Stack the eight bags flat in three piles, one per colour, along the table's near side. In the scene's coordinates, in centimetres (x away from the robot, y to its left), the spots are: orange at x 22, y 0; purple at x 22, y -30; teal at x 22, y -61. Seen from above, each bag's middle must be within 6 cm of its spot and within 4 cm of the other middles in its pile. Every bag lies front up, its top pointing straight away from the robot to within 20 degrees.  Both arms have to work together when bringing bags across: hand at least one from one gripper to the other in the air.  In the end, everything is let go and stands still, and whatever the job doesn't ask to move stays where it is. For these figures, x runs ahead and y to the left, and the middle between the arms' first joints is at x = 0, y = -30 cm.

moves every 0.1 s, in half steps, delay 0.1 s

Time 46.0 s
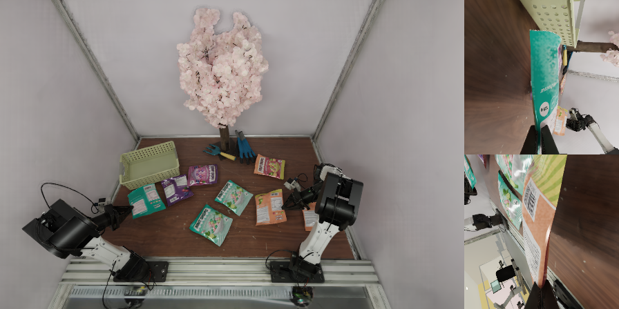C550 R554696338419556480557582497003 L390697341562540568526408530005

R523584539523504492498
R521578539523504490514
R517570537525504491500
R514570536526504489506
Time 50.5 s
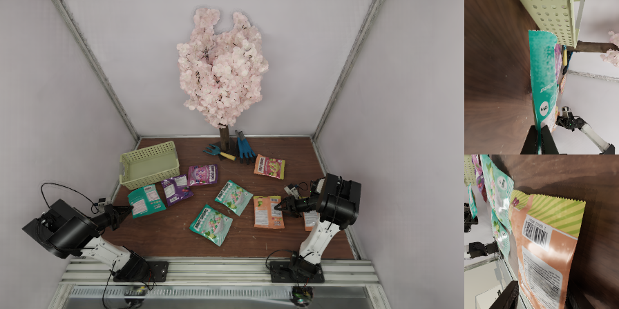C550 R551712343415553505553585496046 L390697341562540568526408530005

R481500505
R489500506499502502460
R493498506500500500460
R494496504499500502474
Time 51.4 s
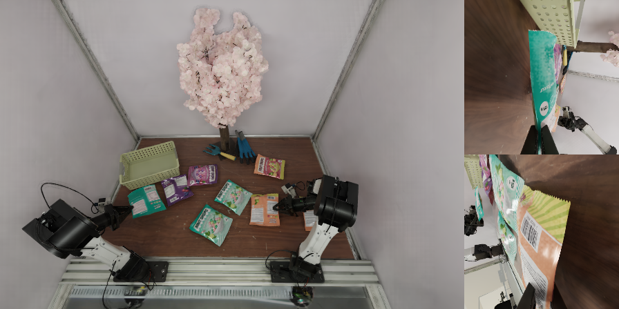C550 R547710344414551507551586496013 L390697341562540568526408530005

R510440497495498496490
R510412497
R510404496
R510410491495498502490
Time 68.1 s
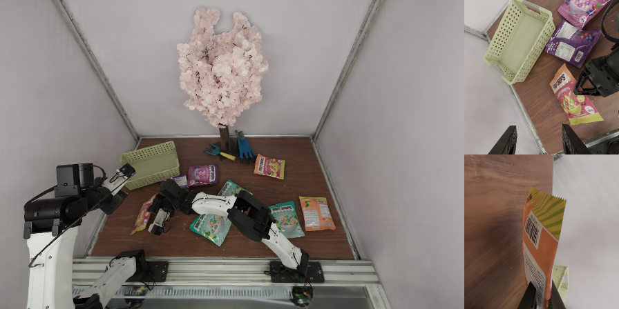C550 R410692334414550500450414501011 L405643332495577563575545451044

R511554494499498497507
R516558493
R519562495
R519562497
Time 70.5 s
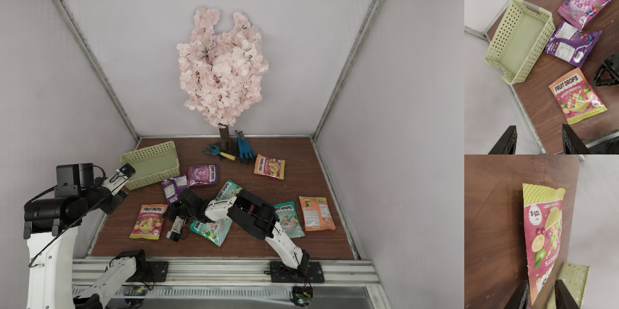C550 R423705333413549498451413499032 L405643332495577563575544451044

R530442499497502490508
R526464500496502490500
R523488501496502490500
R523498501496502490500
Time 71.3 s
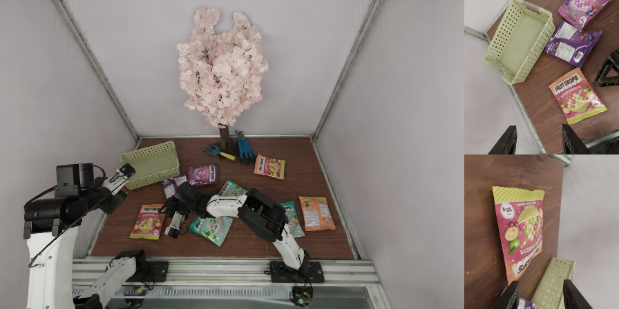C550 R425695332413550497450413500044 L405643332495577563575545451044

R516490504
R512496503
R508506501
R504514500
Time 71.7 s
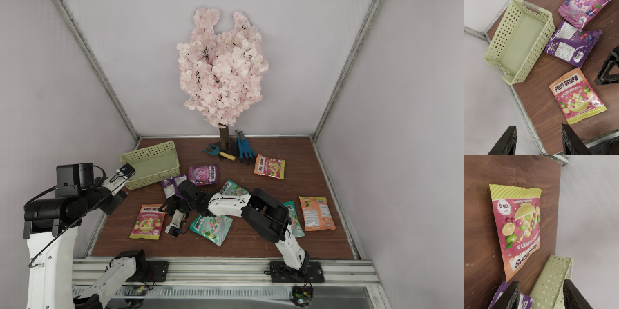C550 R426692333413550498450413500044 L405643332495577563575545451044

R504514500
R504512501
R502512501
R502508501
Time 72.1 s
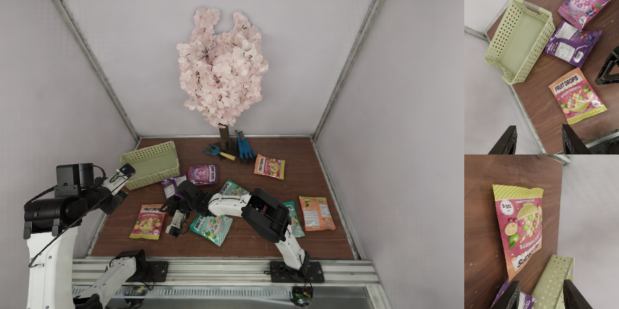C550 R427693333414551498449414501044 L405643332495577563575545451044

R500506500
R500506500
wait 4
R516492504490500498506
R535480510477500497506
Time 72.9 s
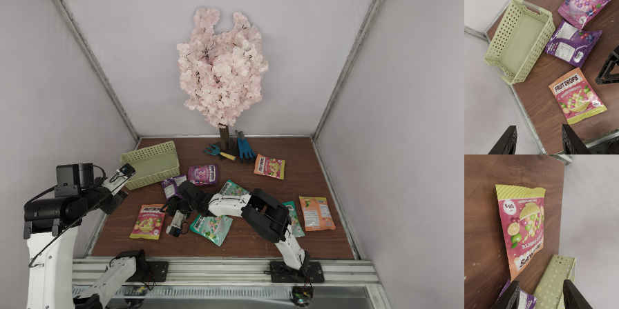C550 R427693333414551498449414501045 L405643332495577563575545451044

R576486515455504493500
R607484517437506492500
R636488511417510492500
R649492504403512493500
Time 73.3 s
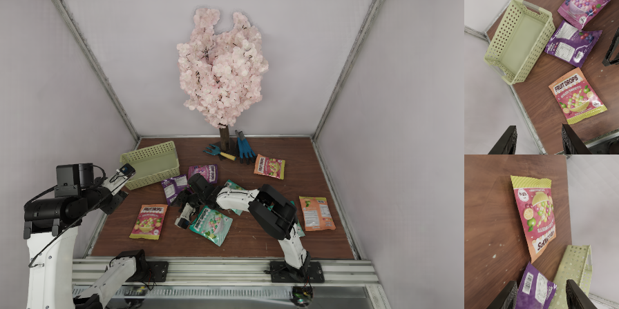C550 R440694339416554494446419522049 L405643332495577563575545451044

R657496490396516495500
R658494482393518498500
R654484476393524502500
R652476477394528507500
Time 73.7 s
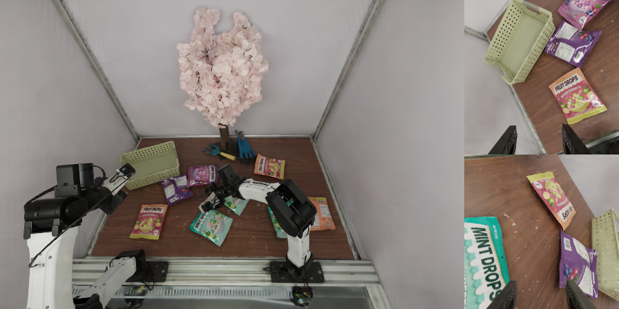C550 R466696345416551483451441564049 L405643332495577563575545451044

R650472476397536510500
R648468475399540511500
R642468473404546513500
R637468475407550517500
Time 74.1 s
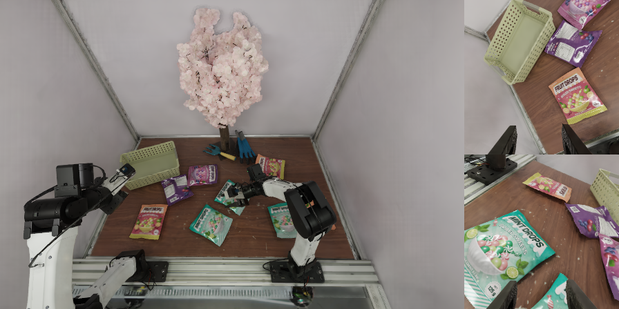C550 R493695346410542485474478594049 L405643332495577563575545451044

R632472471411554518500
R630474472412558521500
R623476472416562522500
R618476470419564525500
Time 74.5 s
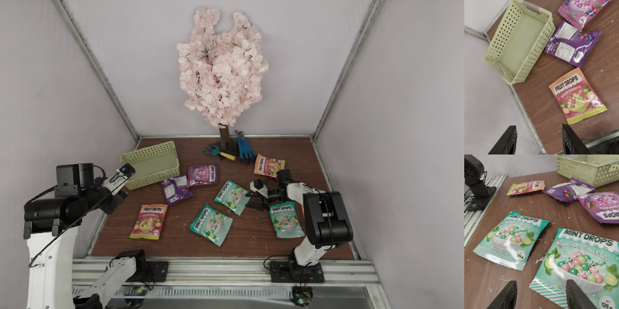C550 R517694347406534503510517598049 L405643332495577563575545451044

R612478468423566530500
R608478468426568533500
R604480466429572536500
R600480465435574538500
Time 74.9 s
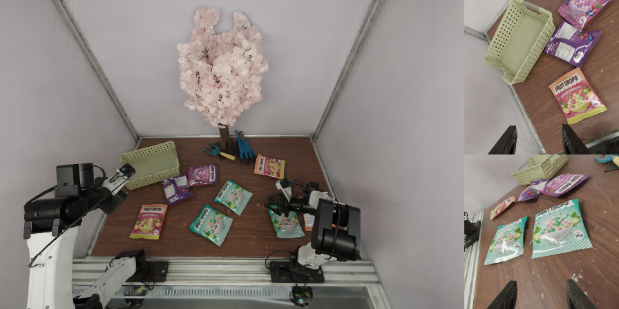C550 R540694345410531531543550575049 L405643332495577563575545451044

R598478464440574541500
R598478464443576544500
R598478460446576547500
R596480455449576551500
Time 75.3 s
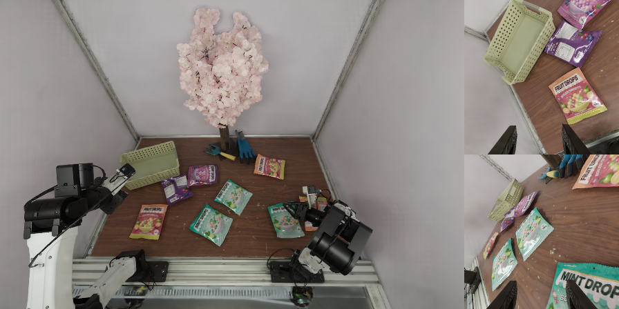C550 R560692341427531561559573534049 L405643332495577563575545451044

R594480447453576552500
R592480442459576555500
R591480433464576557500
R589478428471576557500
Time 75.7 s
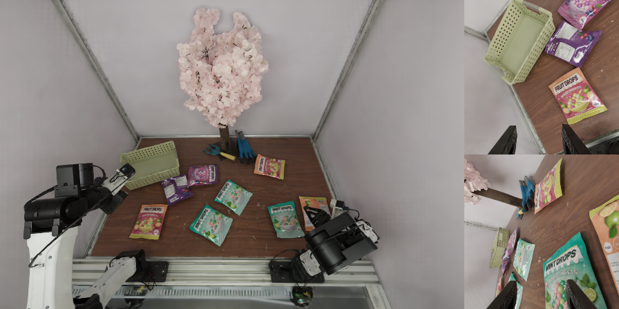C550 R580691333455533583548587491049 L405643332495577563575545451044

R579482426478570556500
R566488427485564554500
R540504443492546546500
R523516458495534539500
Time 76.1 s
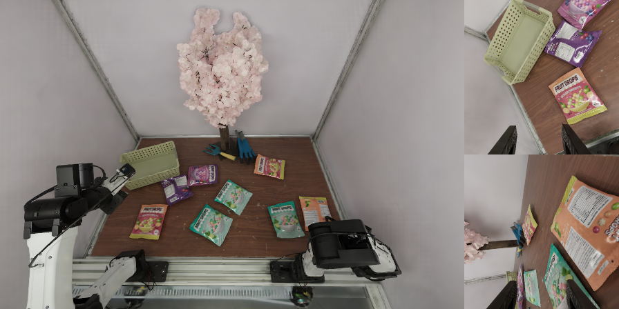C550 R596691321486536592519592467049 L405643332495577563575545451044

R506510481500516528500
R497502492501506518500
R491498501503500514500
R490496503504500512500
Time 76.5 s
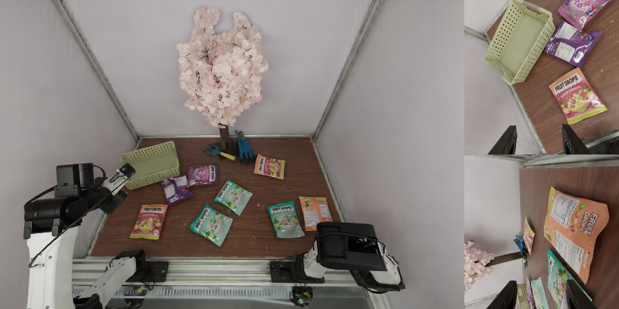C550 R599693317492537593506593463049 L405643332495577563575545451044

R490494503503500510500
R490492503503500510500
R490492503503500508500
R493494501503500508500
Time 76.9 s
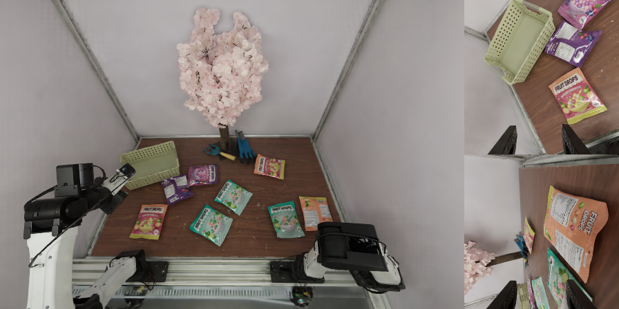C550 R599693317492537593505593464049 L405643332495577563575545451044

R495494502502500505500
R497496501
hold
hold
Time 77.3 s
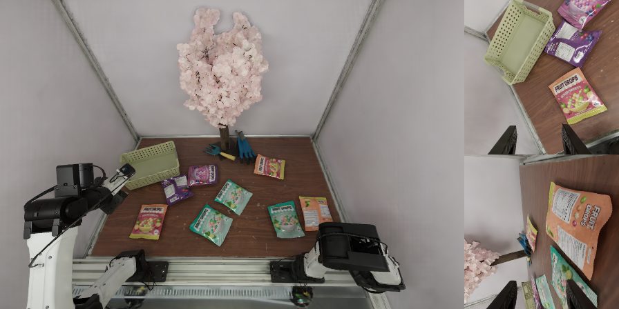C550 R598693317490536593501593464049 L405643332495577563575545451044

hold
hold
R514518497501488498500
R525538491501474498500
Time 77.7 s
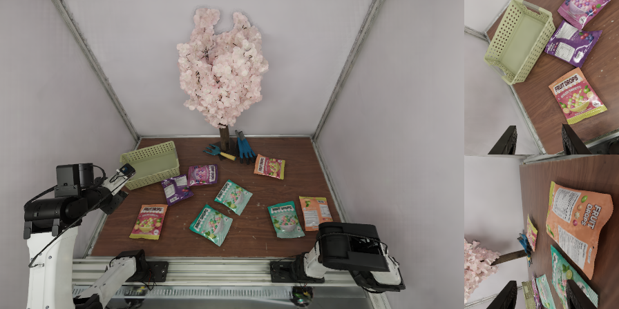C550 R598693317490535593501593465049 L405643332495577563575545451044

R523560492501476498500
R511570494499482493500
R496564500497488490500
R494560504496490490500
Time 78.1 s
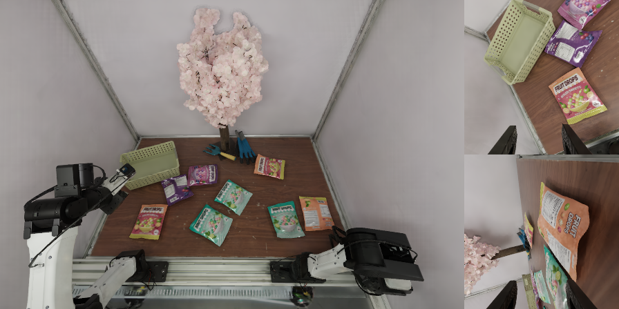C550 R601700315482533593500594467049 L405643332495577563575545451044

R495552507496492490500
R497544507497494492500
R501538507497496492500
R503534508497496492500
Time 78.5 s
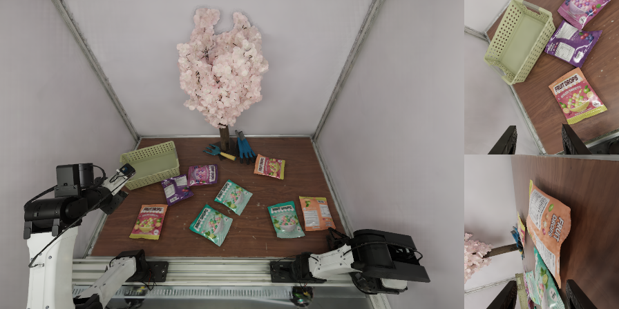C550 R601706316481534592505594466049 L405643332495577563575545451044

R504530510497498492500
R506528513497500492500
R508526518499500493500
R512520524500502489500
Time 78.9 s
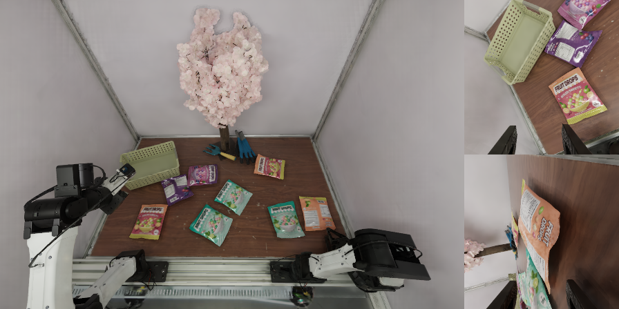C550 R601710317481536591509593465049 L405643332495577563575545451044

R513512533502502490500
R511508541502502490500
R501504541499500497500
R490500541497502507500
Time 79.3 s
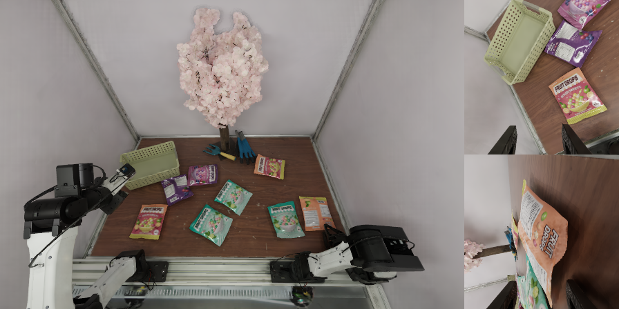C550 R600711322481535592511594466049 L405643332495577563575545451044

R493500529498504510500
R500498522499506508500
R510498513500506504460
R510496508502504501460
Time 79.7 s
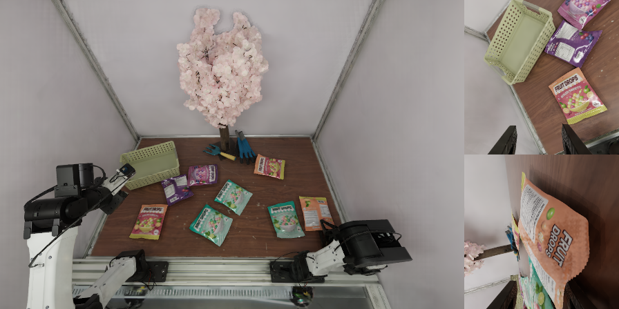C550 R597711326479536591506593465040 L405643332495577563575545451044

R509494506503502499470
R508492507503502497490
R508486507
R509482506
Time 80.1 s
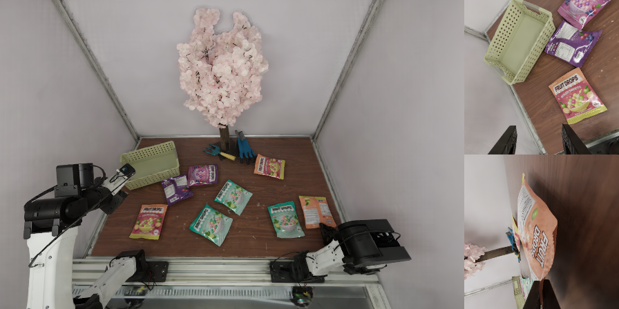C550 R598711327480536591504593464005 L405643332495577563575545451044

R507470505
R506460502
R507442499
R510430496
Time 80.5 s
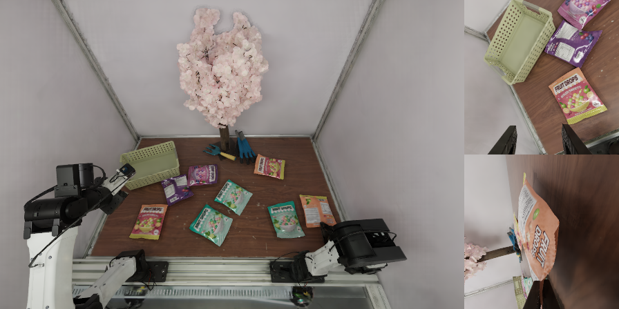C550 R598708327480536591504593464005 L405643332495577563575545451044

R507436492
R504446491
R499468493
R499480497
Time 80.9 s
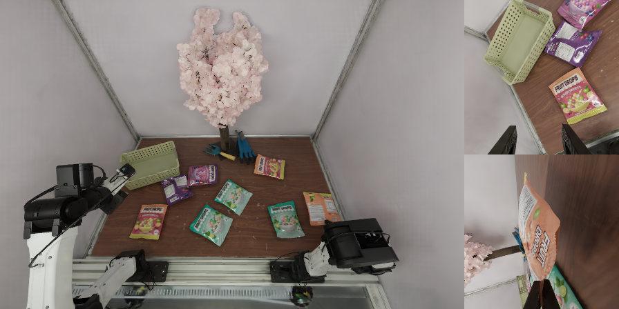C550 R599699325481535591505593465005 L405643332495577563575545451044

R500488500
R506490500
R508490501500500494496
R510490502500500494496
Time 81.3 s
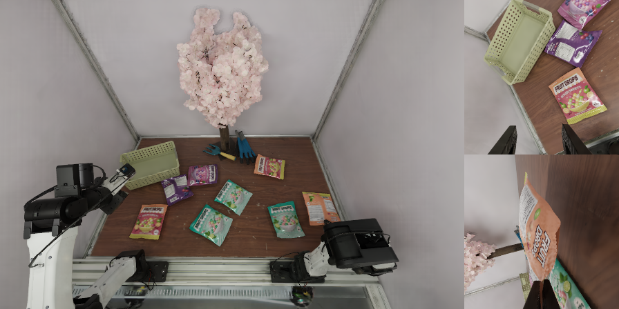C550 R598698325479535591503594465004 L405643332495577563575545451044

R508492501500500494496
R506494500
hold
hold
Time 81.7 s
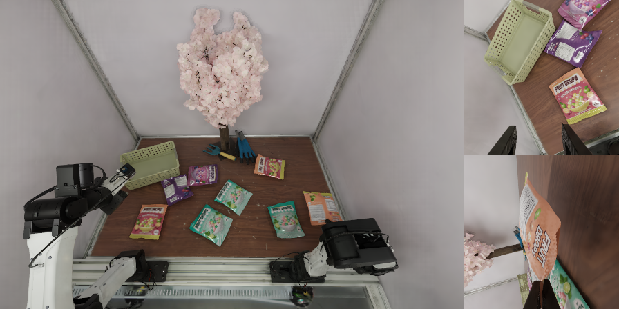C550 R599697325480536591506593465004 L405643332495577563575545451044

hold
hold
R491482511503492493496 L507486499502504501540
R483464521504484484496 L514474497501508503540
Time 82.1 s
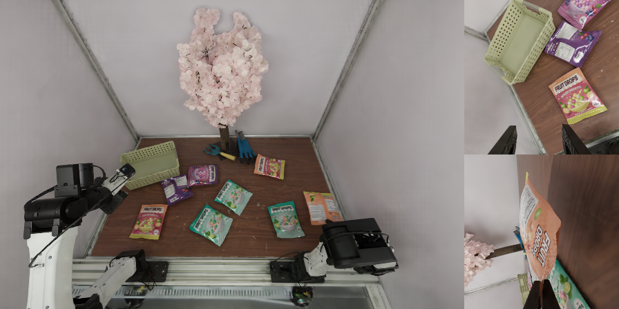C550 R599697325480536591506593465004 L405643332496577563575545451053

R461456538510468470496 L533486494504516506524
R440454552516456459496 L546506488505522509500
R419462562526444452497 L556538484506526507500
R409464565534438447496 L557554486509524506500
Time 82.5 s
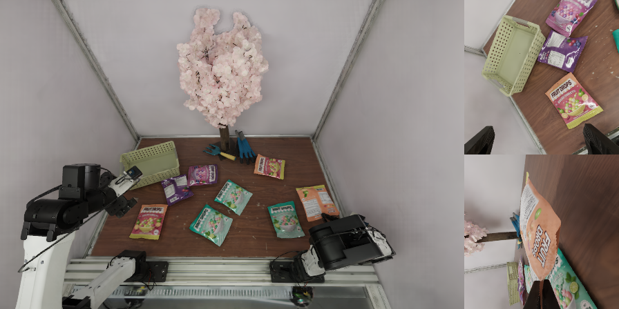C550 R592691331469537588528592471004 L413643331504576564565547440086

R404468561543434446497 L559552493514520503500
R404470556548434444497 L564546502514516502500
R400472550555434449497 L561538509519510501500
R396472544561432451497 L560532511522506500500
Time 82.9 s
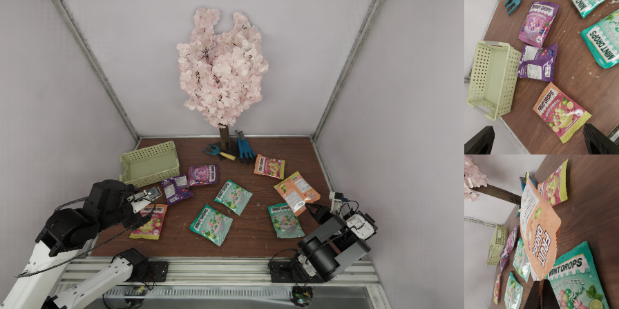C550 R575687340446535577557582502004 L426654326517576563548550428086

R392472538565432455497 L549522513527502502500
R390472533568430459497 L541514516531498504500
R386468525572430464497 L525506519531492504500
R386466521575430470497 L516500519530490501500
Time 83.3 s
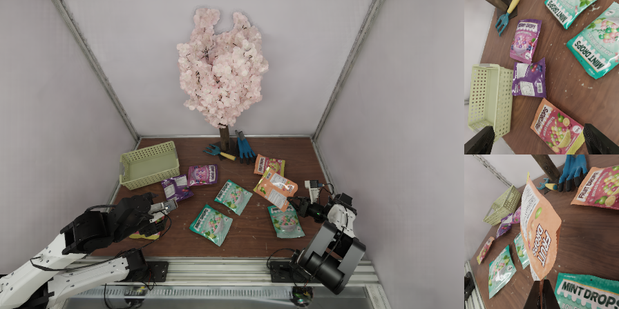C550 R556684345426532559564561547004 L437661324522571567536557426086

R386464516580432474497 L503492520524486499500
R384460516584430478497 L494486519519486497500
R384458514588432484497 L489484517512486496500
R382456515590432486497 L490486513510490497500
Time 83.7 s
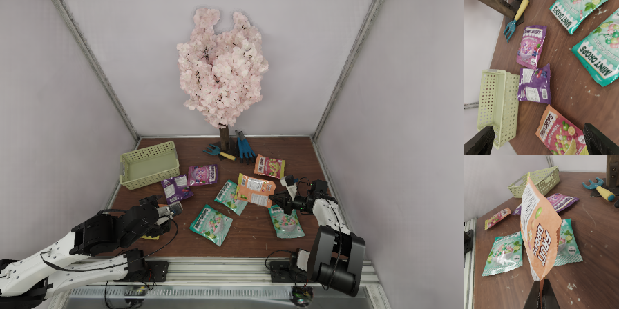C550 R536681345411528536544532584004 L439662326521566572536564432086

R380460519592436492497 L492490510507492499500
R379464522593436494497 L493492508507492499500
R374470523598440498497 L493494506504494500500
R370472528601444502497 L494496504
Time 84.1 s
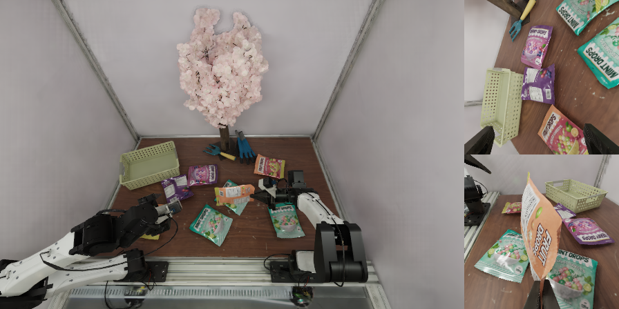C550 R516678345404524510509493599004 L439661327520563575538565435086

R364480527604448505497 L497498503
R360484532607454508497
R352494535611460514497
R347500533613464520497
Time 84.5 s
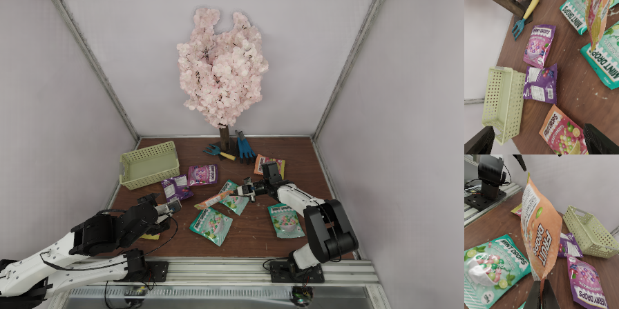C550 R494676345403523489479452585004 L438661327519563576539566436086

R352504531607470524497
R361502530600476525497
R387498528585484525497
R409496524572490525497
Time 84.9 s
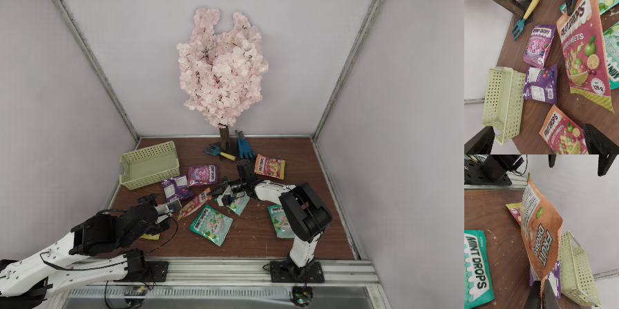C550 R472680346405522479470420551004 L438661327519563576539566436086

R442492522551498518497
R466488521535502514497
R482486519523504512497
R484486517518504509497
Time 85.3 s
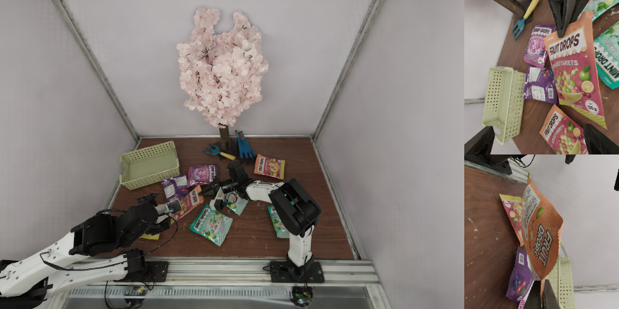C550 R464681347405521479473410533004 L438661327519563576539566436086

R485490516514504508497
R486490514512504507497
R487492512510502506497
R491494507507502505497
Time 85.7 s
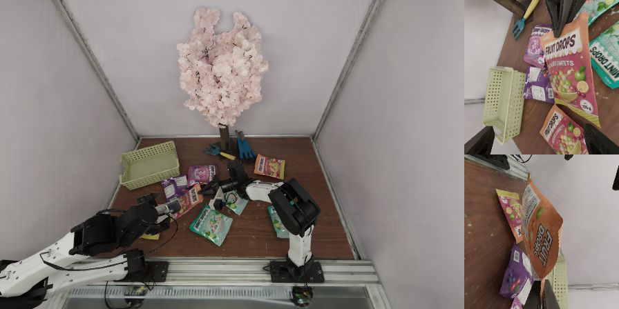C550 R463680348404520481474408529004 L438661327519563576539566436086

R494494504505500504497
R497494501
hold
hold
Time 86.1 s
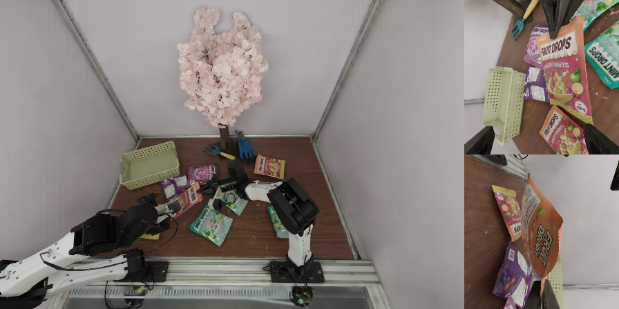C550 R462680349404519482477406526004 L438661327519563575539566435086

hold
hold
L509514493509490499500
L520526489520482499500
L530550484528472500500
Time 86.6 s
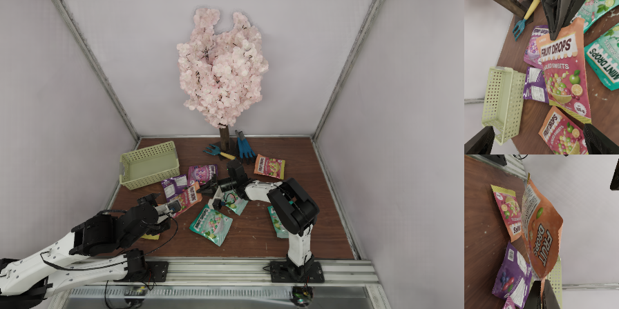C550 R462679349404519482477406526004 L440661326520561576540566436086

L523564490535460503500
L515556495538454498500
L510542496540458492500
L500518511533468487500
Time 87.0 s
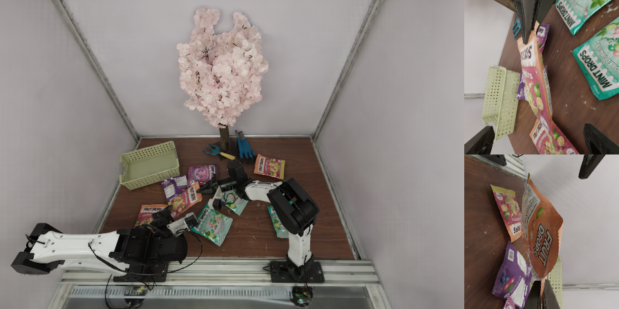C550 R462679349404519482477406526004 L448674322508555583541575447086

L490506524525480486500
L486500540519490490500
L489504549515494495500
L496506552513500501500
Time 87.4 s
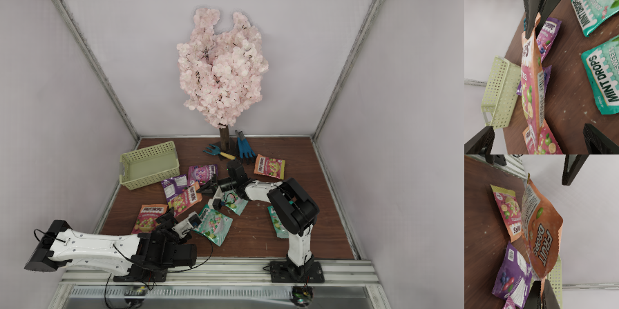C550 R462679349404519482477406526004 L448679325501548588551575459086

L503508551510504506500
L508506540510506508475
L512506529506508507475
L512504513504508506460
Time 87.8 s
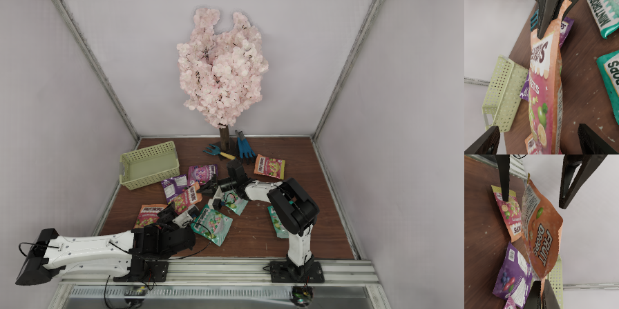C550 R462680349404519482476407527004 L447680332499544590552576462069

L508502507502506505473
L504502501502504505485
hold
L496506500
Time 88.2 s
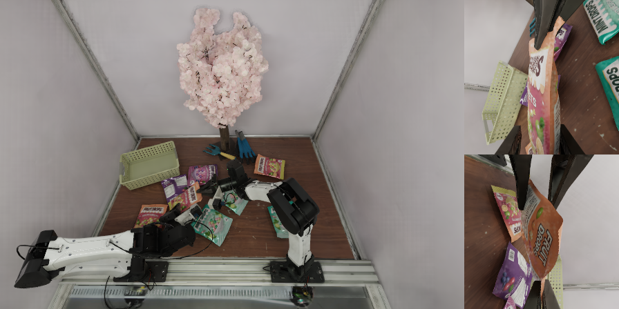C550 R462680349404519482476407527004 L448680334502543590551577462036

L494506500
L494504500500500504465
L496502500500498504465
L493496501503498503484
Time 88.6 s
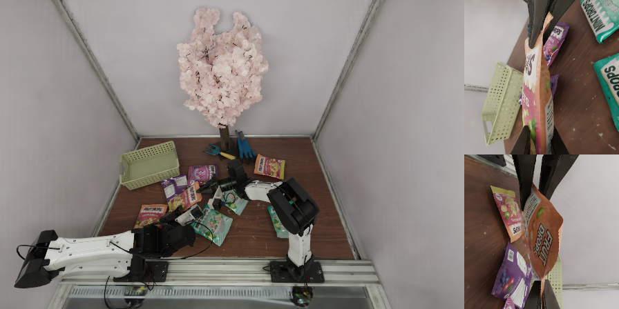C550 R462679349404519481477406527004 L449681333502544590550577461017

L494498500501498503484
L494498500501498503485
L496498500
L496498500
L496498500
L496498500
L496496500
L497496501
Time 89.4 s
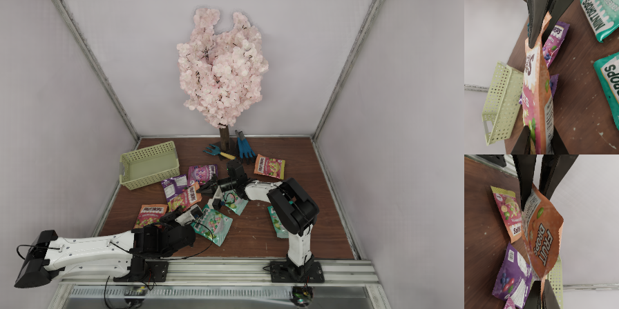C550 R462679349404519481477407527004 L448681333502544590550577461017

L497496501
L499496502
L499496502
L499496502
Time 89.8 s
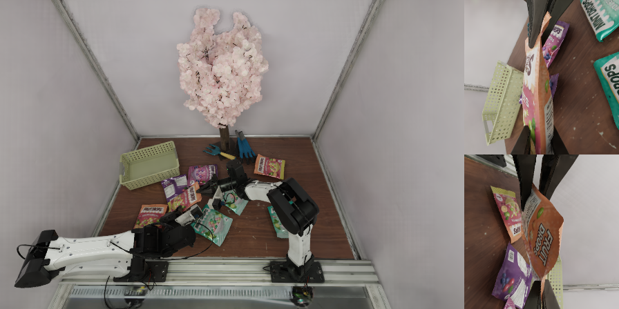C550 R462679349404519481476407527004 L448681333502544590549578461017

L499496502
L499496502
L499496502
L499496502
L499496502
L499496502
L499496502
L497496501
L497496501
L497496501
hold
R500502500500500500532
R500502500500500500532
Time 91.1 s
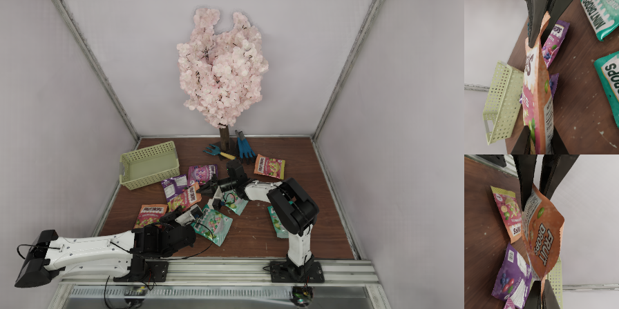C550 R462679349404519481477406526009 L448681333501544590549578461017

R500500500498502499521
R499496504 L512502496498504495490
R498496506 L517506496496506494490
R498496506 L517506496496506494490
